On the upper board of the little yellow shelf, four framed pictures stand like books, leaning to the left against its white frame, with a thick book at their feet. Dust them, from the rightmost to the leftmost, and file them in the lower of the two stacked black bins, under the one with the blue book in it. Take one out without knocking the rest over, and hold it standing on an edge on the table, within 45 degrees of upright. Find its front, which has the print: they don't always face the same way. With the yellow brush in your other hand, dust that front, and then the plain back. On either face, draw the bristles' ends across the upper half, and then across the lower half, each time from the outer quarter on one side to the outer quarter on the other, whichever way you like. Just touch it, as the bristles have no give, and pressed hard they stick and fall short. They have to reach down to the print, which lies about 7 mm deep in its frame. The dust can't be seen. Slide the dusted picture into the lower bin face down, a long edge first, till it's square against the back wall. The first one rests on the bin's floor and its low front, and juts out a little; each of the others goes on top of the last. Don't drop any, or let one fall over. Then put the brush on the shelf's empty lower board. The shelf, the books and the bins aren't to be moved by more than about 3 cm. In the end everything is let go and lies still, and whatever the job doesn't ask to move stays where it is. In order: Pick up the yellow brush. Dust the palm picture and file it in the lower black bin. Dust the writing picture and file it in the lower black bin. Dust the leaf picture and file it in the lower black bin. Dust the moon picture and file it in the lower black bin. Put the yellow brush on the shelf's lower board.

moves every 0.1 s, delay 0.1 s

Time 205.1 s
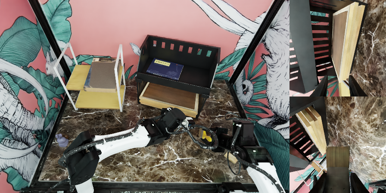C550 R568677348453564561484562423037 L532667369528549582495586450035

R489489525515498500490 L484497473490493489500
R487486528517498500490 L484499475489491485500
R481487529519496500490 L487504478483481469500
R479486530520496500490 L490506482478473454500
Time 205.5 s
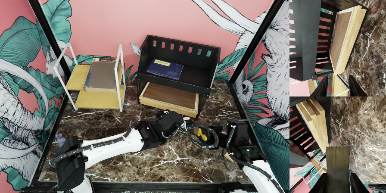C550 R564679352450559563487567427037 L528662363528550582511584446035

R478482532521496501490 L494508488474465442500
R478479533522496502490 L496511490472462437500
R476477533523496502490 L496511491472460434500
R475477532523496502490 L497510491472459432500
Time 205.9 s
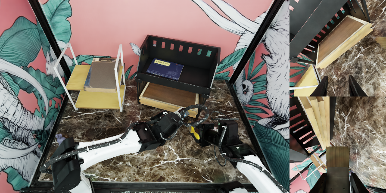C550 R557681358445553565491573432037 L527661362528550582566552446035

R474475531523496503490 L497510491472459431500
R473473531524496504490 L498510491471459431500
R472473530524496504490 L498510491471459431500
R471472529524496504490 L498509491472459431500
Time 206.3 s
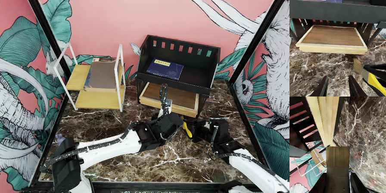C550 R549683364441546566494579440037 L527662362528550582596485476035

R470470528523497505490 L498509491472459431500
R469468528523497505490 L498509491472460432500
R467467527523498506490 L491510486478467444500
R465464528523498506490 L484510480484475456500
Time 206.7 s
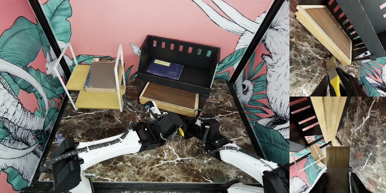C550 R539684369436539566496584447037 L527662362528549582565427521035

R462458529524499507490 L476509474492483467508
R462454529524500508490 L475504473499488474508
R472453525522502508490 L482501480501492481505
R477456522520503508490 L487500484503494486511
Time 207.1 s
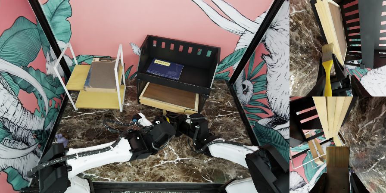C550 R528685373432532566497589454037 L520664355528545585533413536043

R480459519518503507490 L489502486503496489511
R479462518516503507490 L488505484503498492506
R480464516515503506490 L489504485503499494500
R486465515514503506490 L494503490502499496500
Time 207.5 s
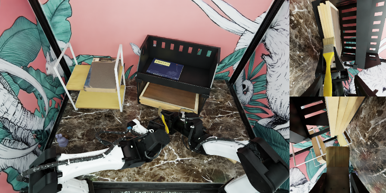C550 R523683376432526568495591460037 L516663351528538588522408533053

R488466514513503506490 L495505491502500497500
R489467513512503506490 L495508491
R487467513512502506490 L494509489501501499500
R487467512512502506490 L494507489501501499500
